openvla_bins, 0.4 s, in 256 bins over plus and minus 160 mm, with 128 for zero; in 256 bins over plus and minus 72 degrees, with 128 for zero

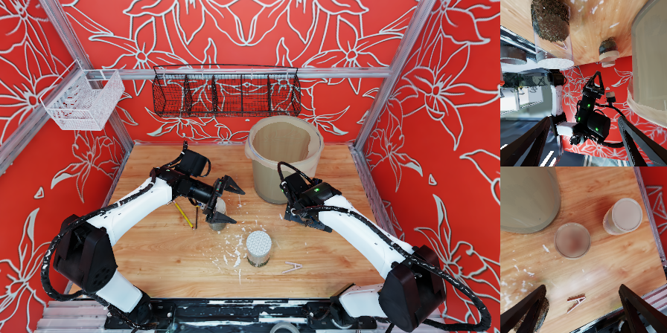R 197 171 788, 25 33 91, 92 21 -33, 97. L -41 122 730, 89 40 22, 24 -82 52, 96. Camera 865, -1 -65 -76

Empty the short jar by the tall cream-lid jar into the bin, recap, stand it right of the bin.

119 137 142 136 127 129 255 128 128 128 128 128 128 255
